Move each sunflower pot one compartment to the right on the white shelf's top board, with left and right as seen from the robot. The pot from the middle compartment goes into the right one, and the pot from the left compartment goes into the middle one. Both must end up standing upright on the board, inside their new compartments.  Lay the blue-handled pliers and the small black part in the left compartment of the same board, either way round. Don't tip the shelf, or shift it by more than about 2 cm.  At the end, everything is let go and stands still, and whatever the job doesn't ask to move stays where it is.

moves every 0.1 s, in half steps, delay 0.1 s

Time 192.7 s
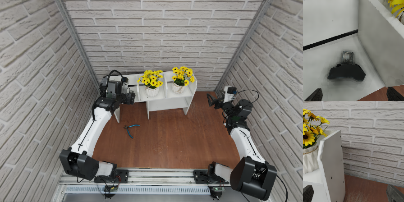C550 R595635379470501595595501530094 L460645379516561578598501479083

L477566438494460500500
L476566446498460499500
L477574450498460499500
L480548470500468500500
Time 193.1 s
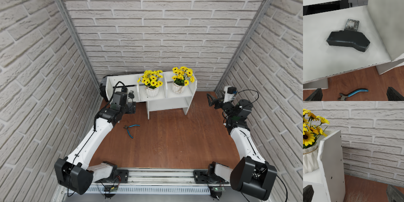C550 R595635379470501595595501530094 L459656368504565576600501494083

L482548478502470499500
L482554480503470497500
L484576469501470498500
L486558477502474499500
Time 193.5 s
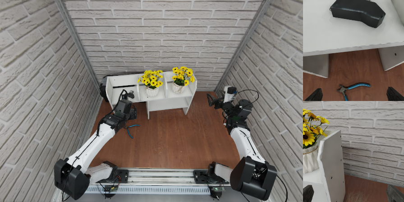C550 R595635379470501595595501530094 L458667364495566575600501506083

L484554479504474499500
L484558479506474498500
L482576472504472499500
L484558477504476499500
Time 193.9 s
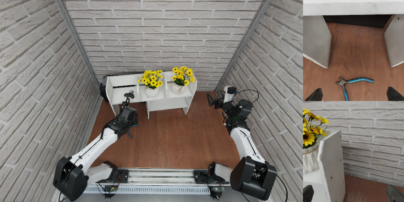C550 R595635379470501595595501530094 L458678359488567573599501515083

L482554480506476500500
L482558478508476500500
L482574470505476503500
L481560474505478503500
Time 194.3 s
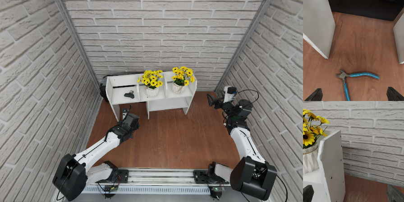C550 R595635379470501595595501530094 L457688355482566573597501523083

L482548480507480502500
L480544480507482502500
L480544478505484503500
L480540480503486505500
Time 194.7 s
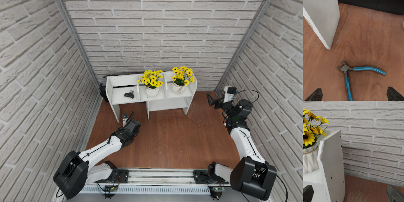C550 R595635379470501595595501530094 L456695352478565573596499529083

L483532484503488505500
L484528486502490506500
L484528486502490506500
L481528484500490506500
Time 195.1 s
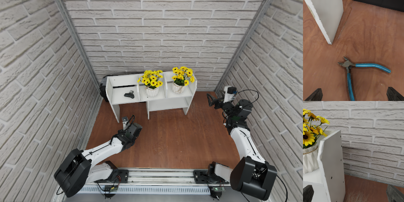C550 R595635379470501595595501530094 L456698351476564573595498532083

L483528484500492506500
L481528482500492506500
L483522484498492509500
L484518488498494509500
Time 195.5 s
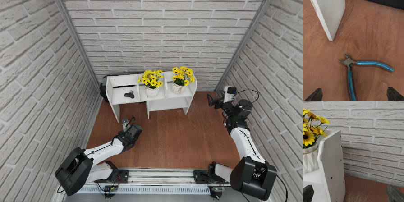C550 R595635379470501595595501530094 L455701350475564573594497534083

L485514490498494509500
L483510490498496509500
L483510490498496509500
L483512490498496509500
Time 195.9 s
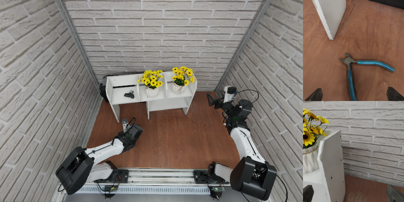C550 R595635379470501595595501530094 L455701350475563573594497535083

L485510490498496507500
L490508492497498505500
L495504495
L495504495
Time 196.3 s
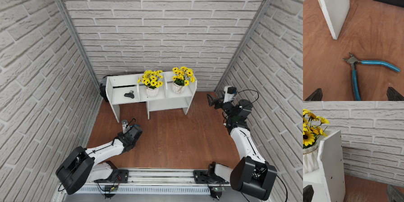C550 R595635379470501595595501530094 L454702349472563573593499536083

L497504497
L497504497
hold
hold
